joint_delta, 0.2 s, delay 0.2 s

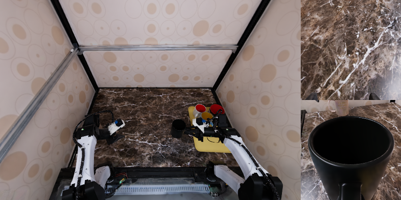R joints -3 57 38 -40 -67 -56, 205 -159 196, 23 92 -33, 97 -26 -3, 14. L joints 16 56 49 -67 47 73, 201 235 184, 37 -65 -66, -89 -46 -5, 50. Camera -123 69 885, 63 -1 -77, -1 -100 1

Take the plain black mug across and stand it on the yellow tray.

R126485547125445152486 L868520423449598702501
